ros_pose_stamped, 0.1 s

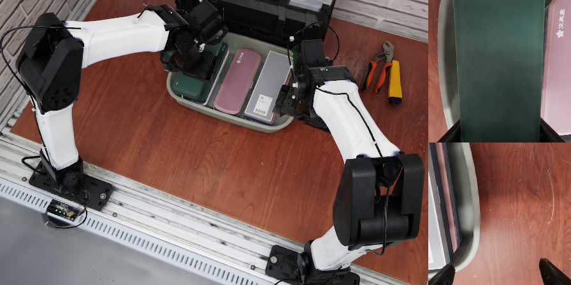R 328 -182 119, 29 -5 -96, -7 -100 4, 87. L 370 118 98, 31 0 -95, -1 -100 0, 68. Camera -142 -123 898, 38 14 -91, 35 -94 0
right_pose: {position: {x: 0.3277, y: -0.1821, z: 0.1189}, orientation: {x: 0.988, y: -0.031, z: 0.148, w: 0.023}}
right_gripper: {position: 0.0868}
left_pose: {position: {x: 0.3698, y: 0.1182, z: 0.0982}, orientation: {x: 0.988, y: -0.004, z: 0.157, w: 0.002}}
left_gripper: {position: 0.0681}

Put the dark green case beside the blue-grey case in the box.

right_pose: {position: {x: 0.3252, y: -0.1850, z: 0.1297}, orientation: {x: 0.986, y: -0.031, z: 0.161, w: 0.014}}
right_gripper: {position: 0.0872}
left_pose: {position: {x: 0.3780, y: 0.1107, z: 0.1001}, orientation: {x: 0.986, y: 0.000, z: 0.165, w: -0.004}}
left_gripper: {position: 0.0570}
